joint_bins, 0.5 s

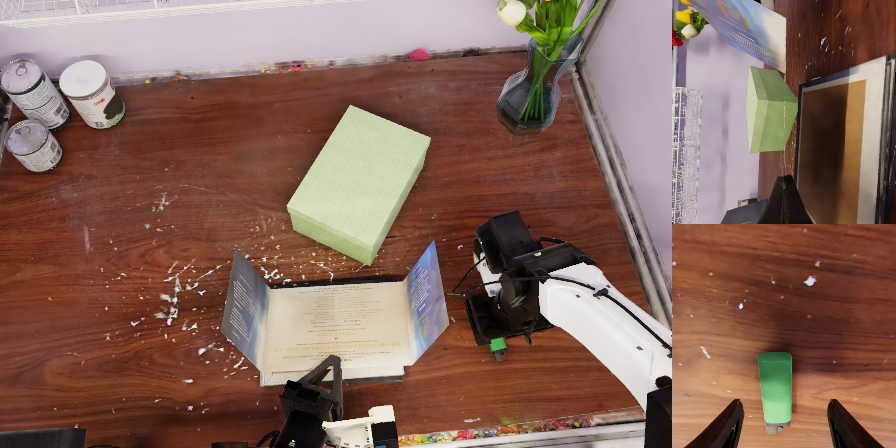R joints 17 89 50 -50 3 4, 241 -238 35, 4 -4 -100, 22 -97 4, 62. L joints -86 88 24 27 -61 47, 165 15 101, 89 -33 -30, -34 -7 -94, 1. Camera 9 -6 874, 43 2 -90, 1 -100 -2

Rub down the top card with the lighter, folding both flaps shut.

128 131 125 133 128 127 173 131 142 128 136 131 130 0
